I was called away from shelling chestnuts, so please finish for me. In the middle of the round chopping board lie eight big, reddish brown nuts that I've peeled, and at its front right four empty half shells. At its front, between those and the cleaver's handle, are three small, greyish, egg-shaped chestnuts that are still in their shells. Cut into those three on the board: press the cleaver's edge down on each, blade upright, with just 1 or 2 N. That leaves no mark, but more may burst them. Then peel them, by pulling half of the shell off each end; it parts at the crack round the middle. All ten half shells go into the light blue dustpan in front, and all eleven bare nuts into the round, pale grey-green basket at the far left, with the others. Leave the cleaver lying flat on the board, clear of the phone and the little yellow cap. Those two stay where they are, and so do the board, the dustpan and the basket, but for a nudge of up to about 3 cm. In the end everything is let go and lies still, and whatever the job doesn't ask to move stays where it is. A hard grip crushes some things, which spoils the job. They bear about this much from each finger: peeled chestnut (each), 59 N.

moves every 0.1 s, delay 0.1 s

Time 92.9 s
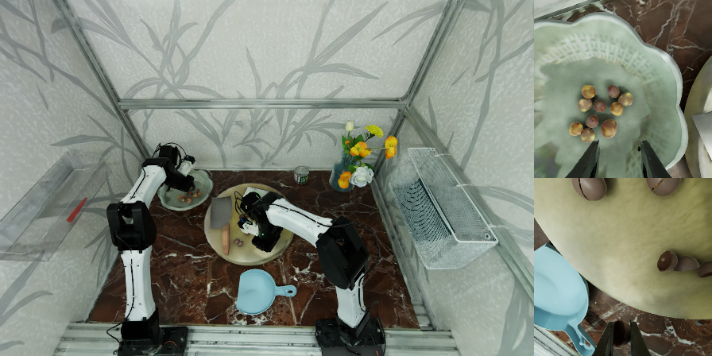C549 R497703340499600496552504585017 L416700415516592537593499463037

R491493466508506505500 L541475478502503499500
R491494467508506505500 L539483477501502499500
R491498470509506506500 L538487480502502500500
R491502473509506506500 L538488483503501500500
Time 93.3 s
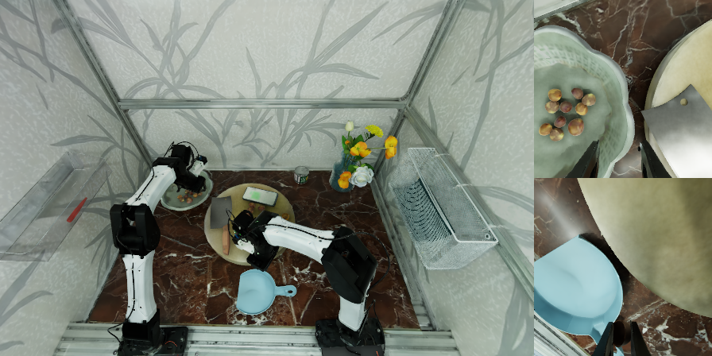C549 R494706328497600498552503585017 L428697410518592535591498459037

R493510479509506506500 L538487484504501499500
R493515486509506507500 L538484484505501499500
R494518493509506506500 L537483485505501499500
R493519497509505506500 L536483486505501499500
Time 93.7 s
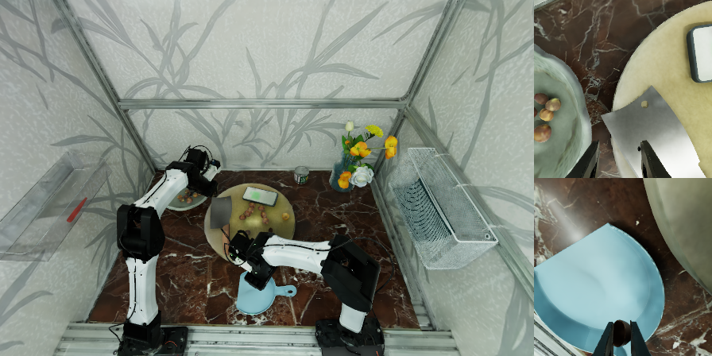C549 R492715318495600499552504585017 L442698405519592535590498456037

R493508503508505505500 L537484486505501499500
R496500507508504504500 L536486484504501499500
R498494509507504502514 L536486484504501499500
R502493507506504501511 L536485484504501499500
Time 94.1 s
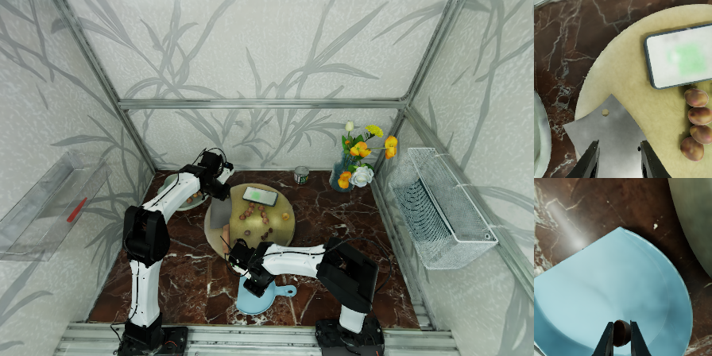C549 R490720316490600501553504584019 L455697401521591536588498452037

R505493506505503500507 L536485484504501499500
R505493505505503499500 L535486484504501499500
R505493504505502499500 L535489484504501498500
R503492504504502500500 L531491486504501498500
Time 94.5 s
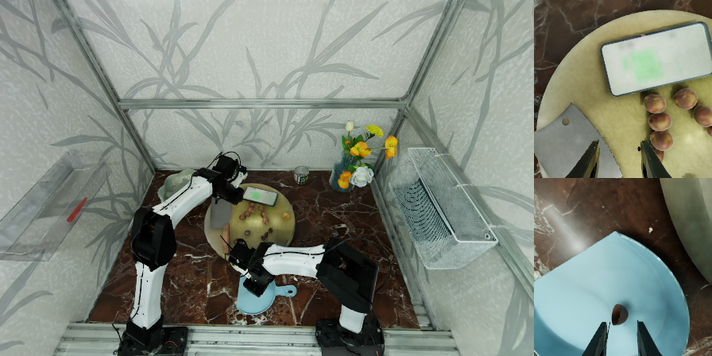C549 R490720317491600504555502583028 L471697396523590536586499448037

R503493502 L521492490504500499500
R502494501 L515498492503500499500
R502498500 L510502494
R502500499 L508506494
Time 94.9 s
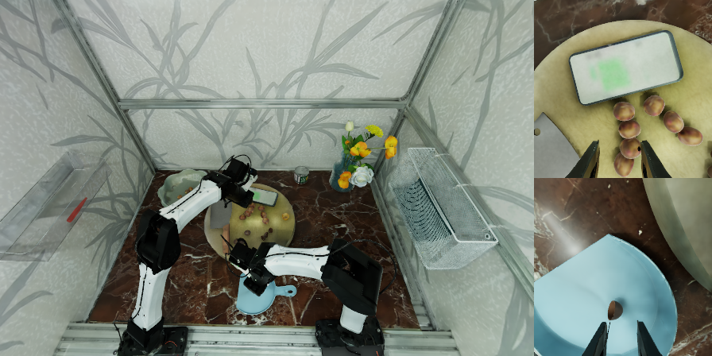C549 R490718318490599507556500583028 L478697393525589538585499447037

R501501499 L508506494
L506505495502500500500
L503507496
L499509497
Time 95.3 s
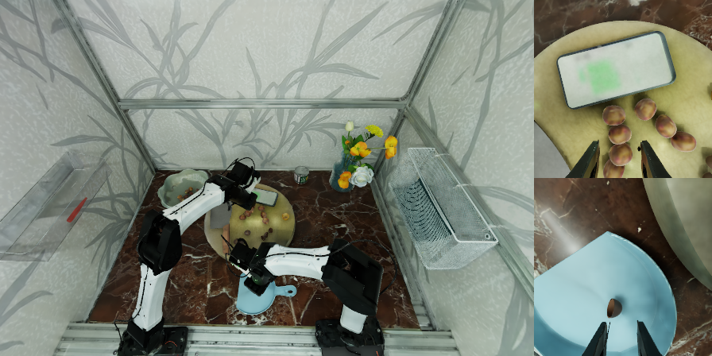C549 R490718318491599507556500583028 L481699392526588539585499447037

L497509498
L498509498
L498508498
L497506498
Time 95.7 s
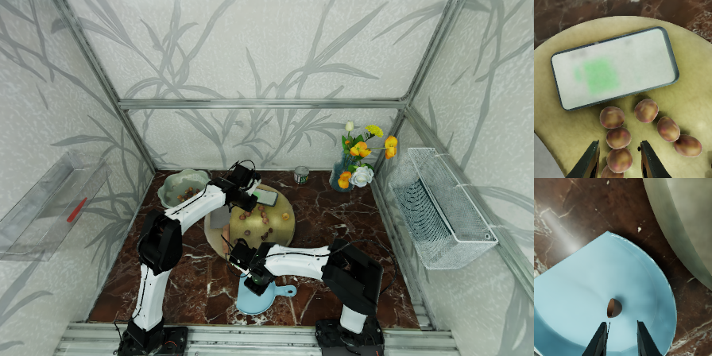C549 R490718318491599507556500583028 L481701392526588539585499447037

L497504497
L497503497
L497503496
L497503496
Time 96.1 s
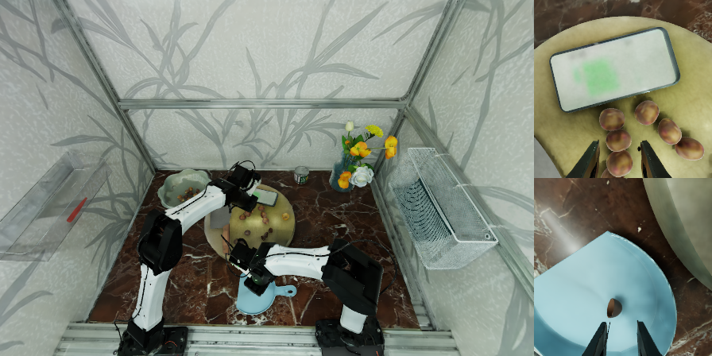C549 R490718318491599507556500583028 L481702393526588540585499447037

L497502496
L499498498
L500495500
L501493500
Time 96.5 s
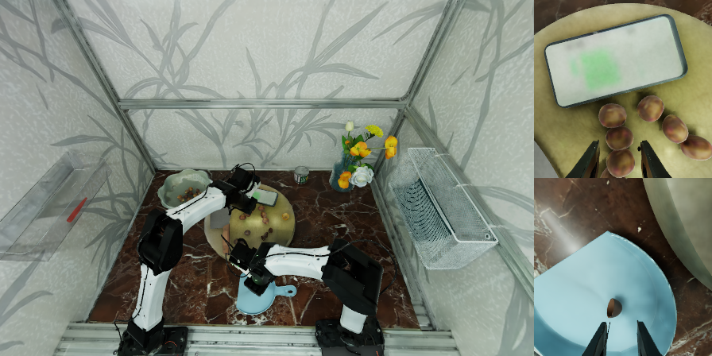C549 R490718318491599507556500583028 L480704392525589539585500447037

L501493500
L500494500
L500494500
L500494500
L500496500
hold
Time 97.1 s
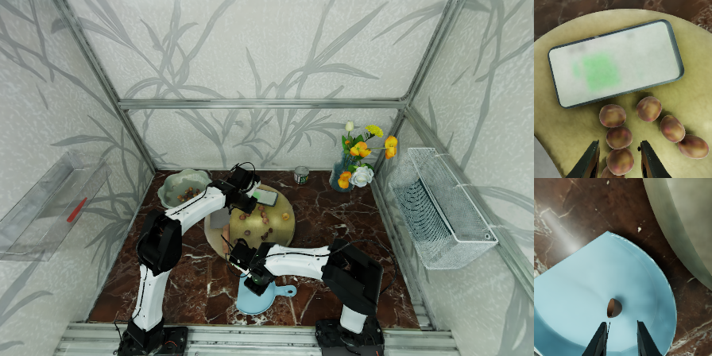C549 R490718318491599507556500583028 L481702392525588540585500447037

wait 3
L499507500
L499513500
L499513500
L500513501
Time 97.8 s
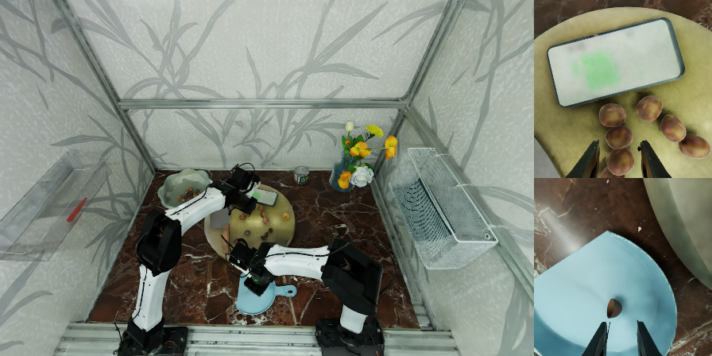C549 R491718318491599507556500583028 L480704391525589539585500447037

L500512504
L500513504
L500513503
L499514503
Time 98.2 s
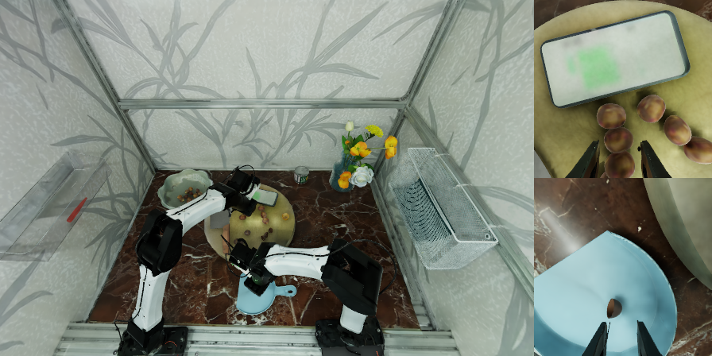C549 R491718318491599507556500583028 L480706391525588540585500447037

L499515503
L499518502
L499519502
L498517502
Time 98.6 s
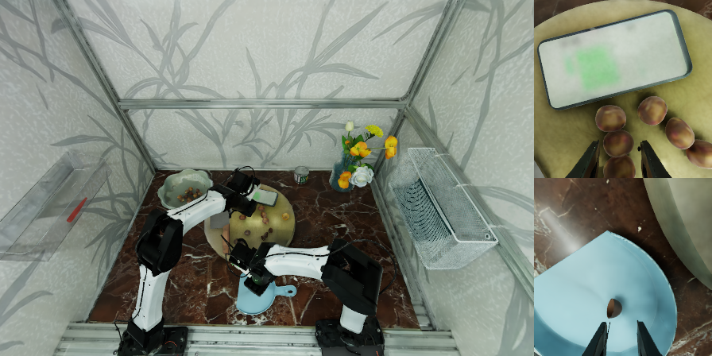C549 R491718318491599507556500583028 L480707391526588541585500447037

L498516502
L499514502
L499514501
L498515501
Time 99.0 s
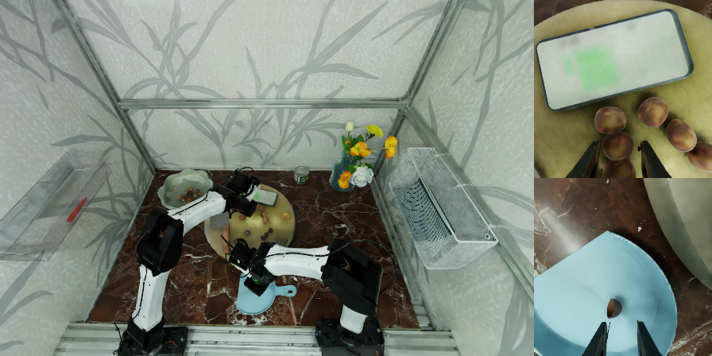C549 R490718318491599507556500583028 L481708392526587541585500447037

L498515501
L499515500497500502495
L499514499497500502495
L499511499498500501492
L499503500499500501492
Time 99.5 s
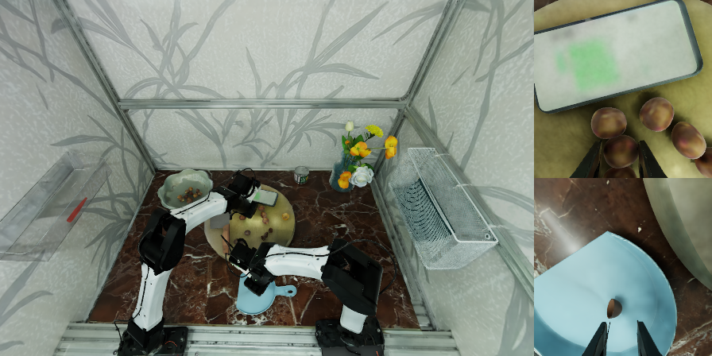C549 R490718318491599507556500583028 L481712391525588539585500447031

L500498500500500500492
L500498500500500500492
L500498500500500500495
L500498500500500500506
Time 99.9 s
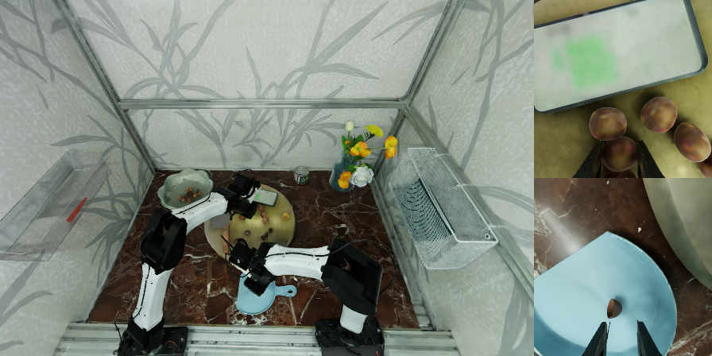C549 R490718318491599507556500583028 L481712391525588539585500447030

hold
hold
hold
hold
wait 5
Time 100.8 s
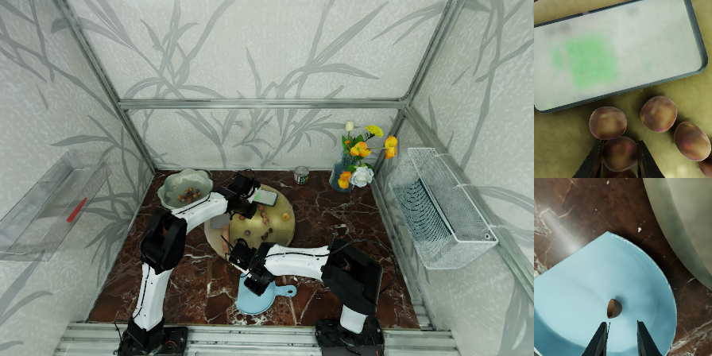C549 R490718318491599507556500583028 L480712391525589539585500447030

hold
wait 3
L500483500
L500469500
L500455499
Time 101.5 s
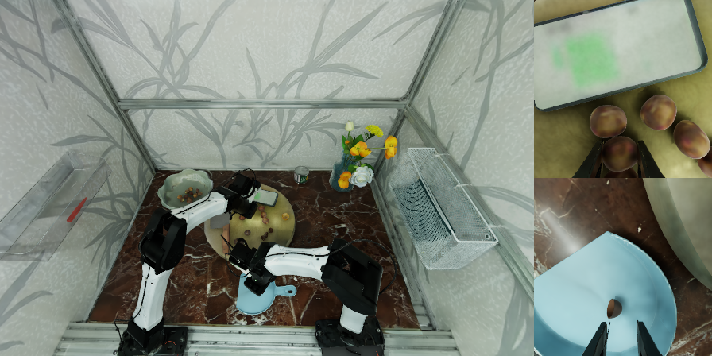C549 R490718318491599507556500583028 L480711391524589538585500447030

L499462498
L493461498501499499500
L487459499502498500500
L479455505503497499500
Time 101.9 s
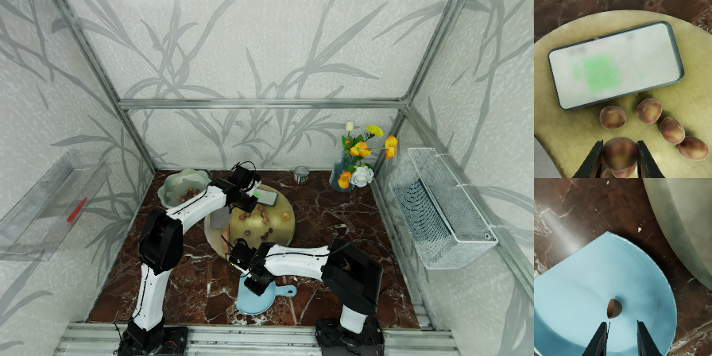C549 R490718318491599507556500583028 L481702392524589539585500447030

L471453511505496498500
L461461515506495498500
L457472515505496499500
L456483515505497499500
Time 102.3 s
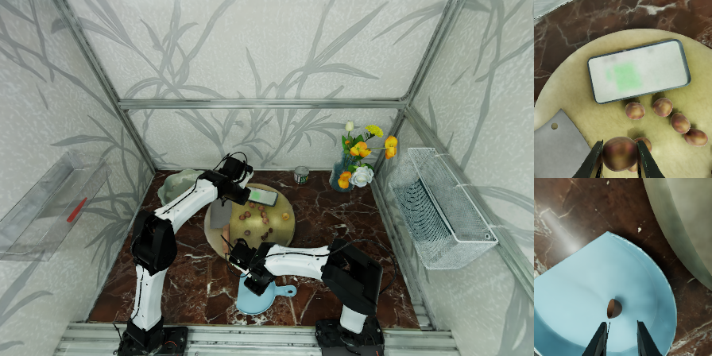C549 R490718318491599507556500583028 L472692396523587543587501452030

L458492513504498499500
L459497512504498499500
L461497514506499498500
L462494516507499498500
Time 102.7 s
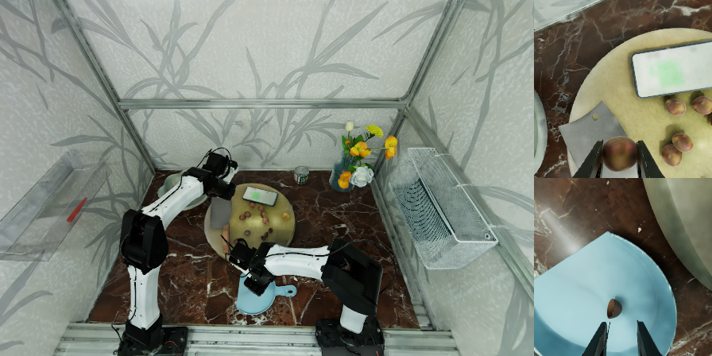C549 R490718318491599507556500583028 L456693401519587545590502457030

L462491517508499498500
L463489519509499497500
L463490518509499497500
L463491517508499497500
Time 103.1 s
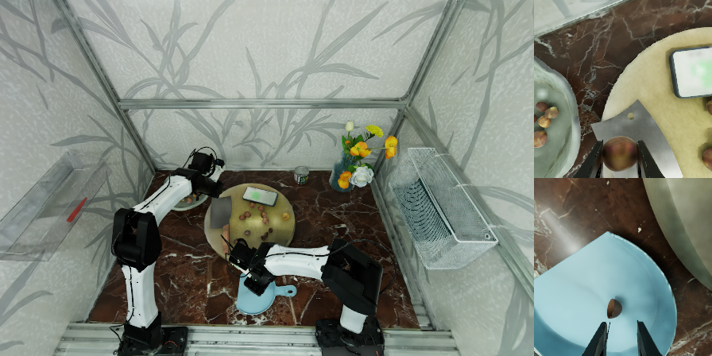C549 R490718318491599507556500583028 L443695406518586548592503461030

L462491517508499498500
L463492518508500498500
L463495518508500498500
L463499518507500498500
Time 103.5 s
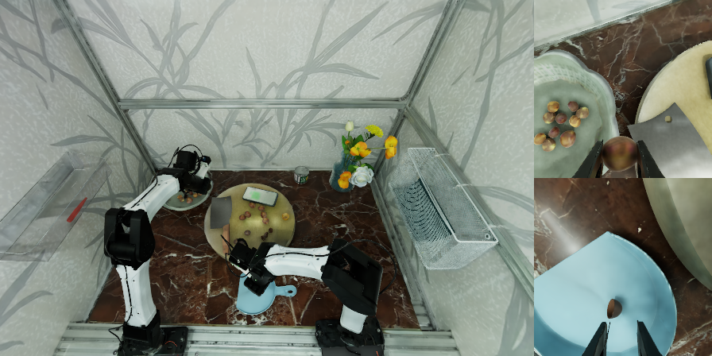C549 R490718318491599507556500583028 L430693412517583553594503465030

L463502518506499499500
L463506519506499499500
L463509520505499499500
L463508522506500498500
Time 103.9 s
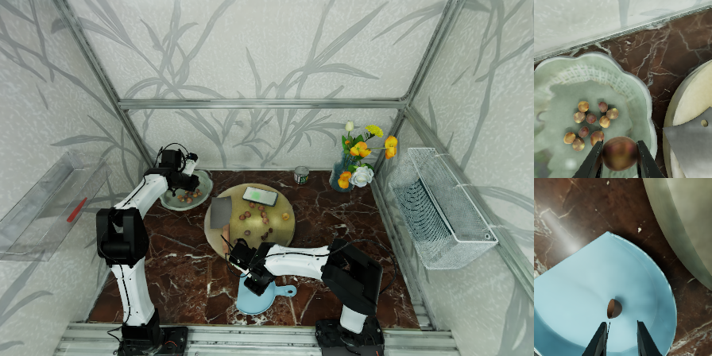C549 R490718318491599507556500583028 L418693415515581557595504468030

L462505523506500498500
R503486498 L466502522507500499500
R506471497 L471501521507500499500
R508457496 L476502518506501499500
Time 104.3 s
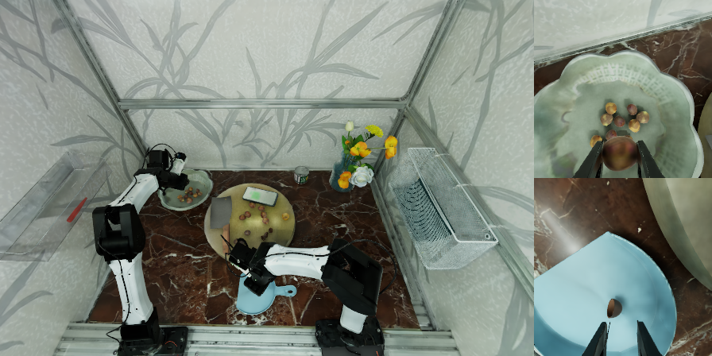C549 R490718318491599506556500583028 L406696420514579559596504472030

R508461496 L486502514505501499500
R508460502500494499500 L480507515505501499500
R509463507499487496500 L474512517505500499500
R509463516498482494500 L476523517506499499500
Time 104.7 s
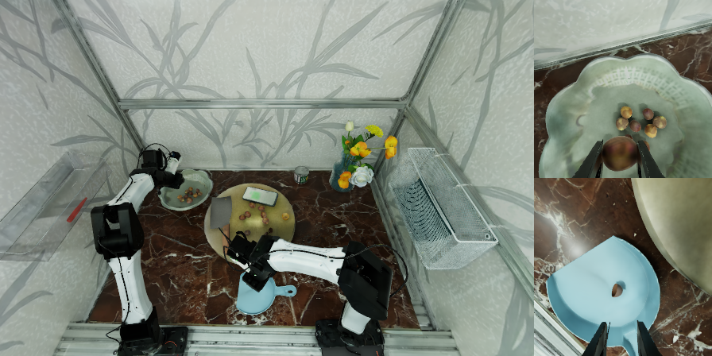C549 R489706319489599508554500584028 L400697423513578562596504473030

R511466523498479494500 L481533513506498499500
R517481528497477492500 L493527508505499499500
R520493529496475490500 L501519505504501499500
R521500531496474491500 L502510505503501499500
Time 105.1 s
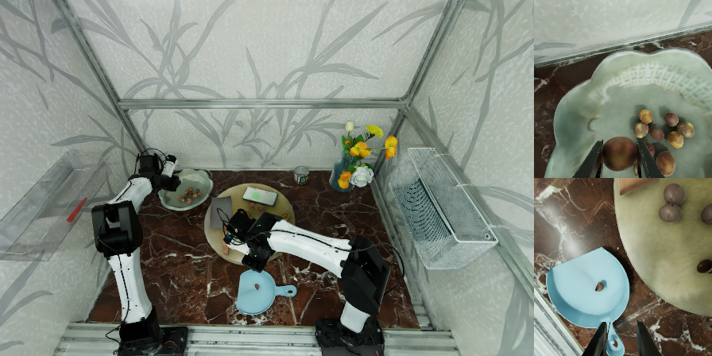C549 R490695329489599508540497591028 L394704425512576564597505476030

R519502532496473492500 L502505505503501499500
R517503533496473493500 L502506503
R515502533496473494500 L502507502
R515503533496473495500 L502518501496501498500
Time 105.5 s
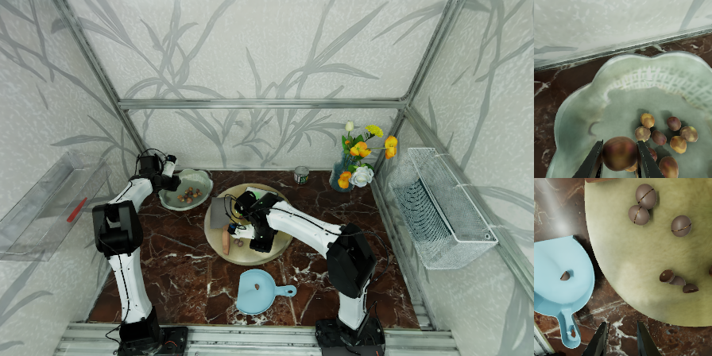C549 R494695345495600505518496598028 L394703427512574566597506476030

R516504533496473495500 L502529499490501498500
R515506532496474495500 L501535498485500498500
R514507528495475495500 L501530497484500498500
R512507517495480495500 L501519495487500498500
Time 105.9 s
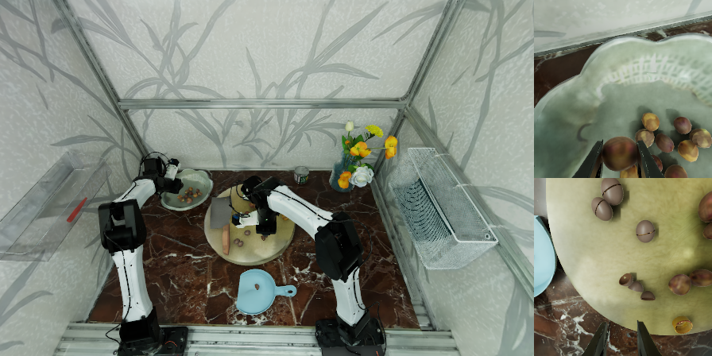C549 R497696359496600504496496600028 L394714428513580559597502476030

R511510511495482495500 L500508493491500499500
R510512506496484495500 L501502493494500499500
R510513506496486496500 L501499495496500500500
R510513506497488496500 L501498497
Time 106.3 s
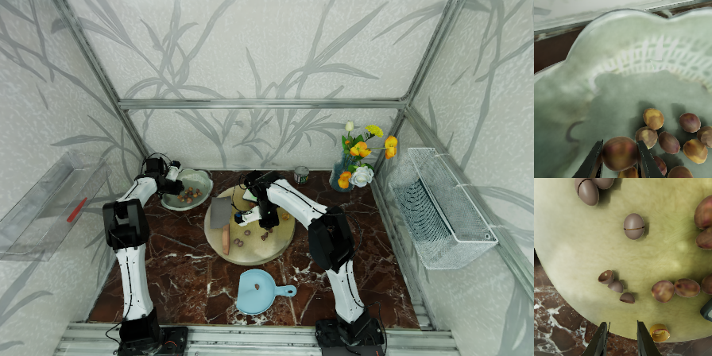C549 R498699363498600502483498598028 L394716427514583554597499476030

R509510505497491497500 L500497498
R506509502498493497500 L500498498499500500514
R504509500498496498500 L499498499499500500511
R504510498498497498500 L500499499499500500507
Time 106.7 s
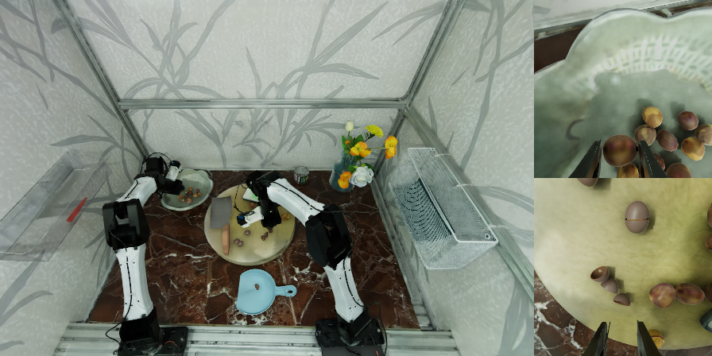C549 R500702365500600501475499597028 L394716426514584553597499476038

R504512497498498498500
R505514496497499498500
R506514495497499497500
R507512494496499497500
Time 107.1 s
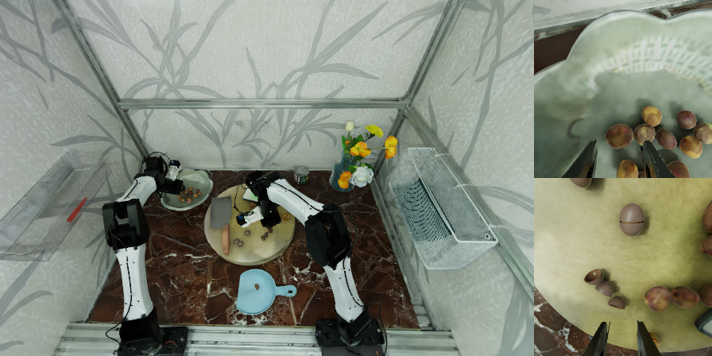C549 R499703366499600502474498596028 L394715426514584552597499476041

R507510493496499497500
R507509493496499497500
R508509493496499497500
R507509492496499497500
R507508494496500497500
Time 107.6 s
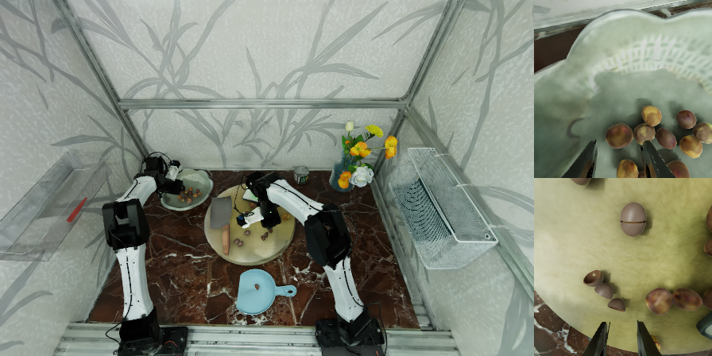C549 R499704366500600501473499596028 L394715426514584552597498476041

R505505496497500498500
R504502497
R503500497
R501499497
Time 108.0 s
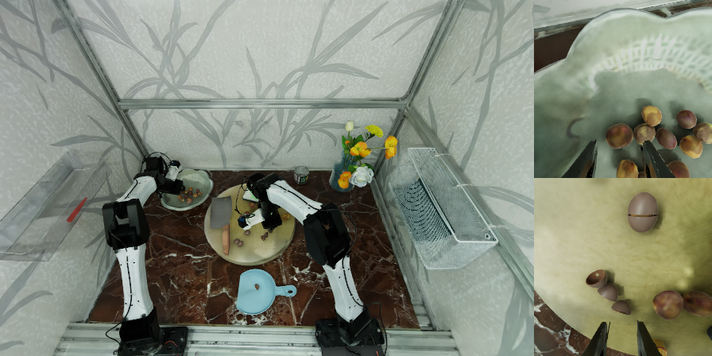C549 R501706366501600499473501596028 L394715426514584552597498476041

R501499498
hold
hold
hold
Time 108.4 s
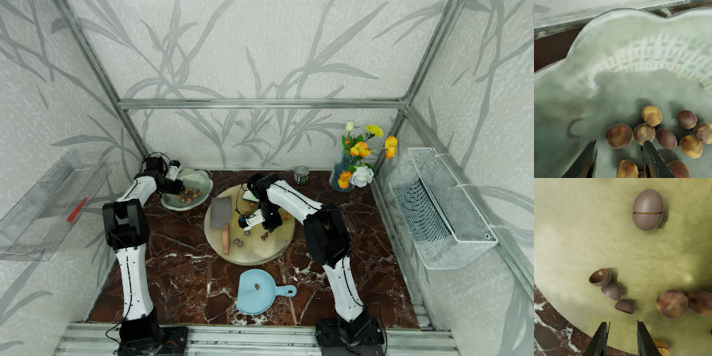C549 R501706365502600499473502596028 L394715426514584552597498476041

hold
R501502502
R503505503501501501500
R502505503
R501503504
R497498506503501502500
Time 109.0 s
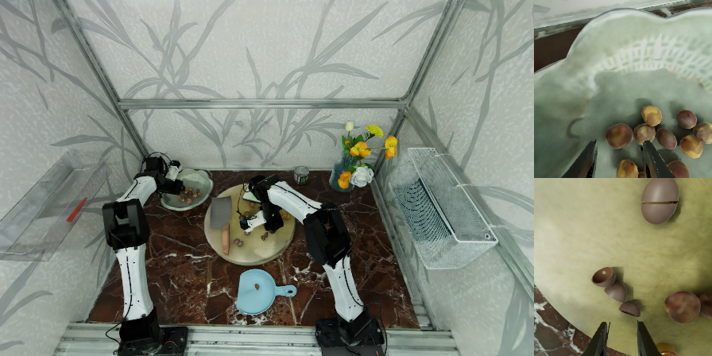C549 R502708364503600497474504596028 L394715426514584552597498476041

R496497505503501502500
R497497505
R497497505
R497503504
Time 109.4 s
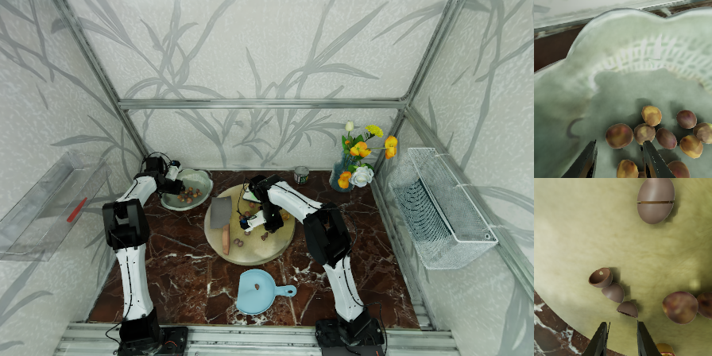C549 R502708365502600498474503596028 L394715426514584552597498476041

R498507503
R499510502
R499507501
R499506502
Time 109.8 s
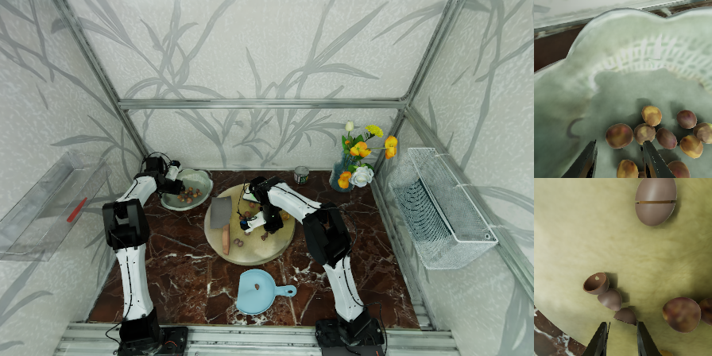C549 R502710365502600499474502596028 L394715426514584552597499476041

R499507502
R499509502
R499509502
R499509502
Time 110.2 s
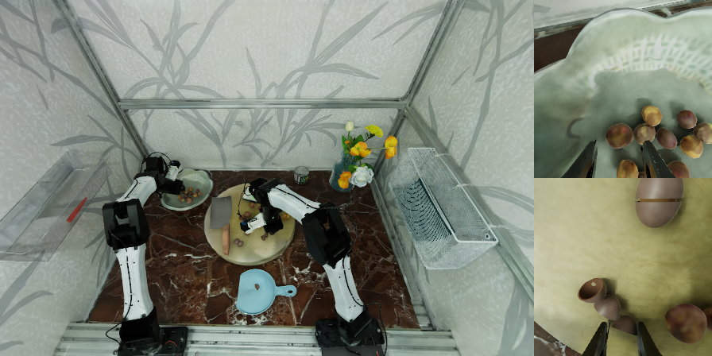C549 R502712365501600499474501596028 L394715426514584552597499476041

R499507501
R500505501
R500504501
R500503500
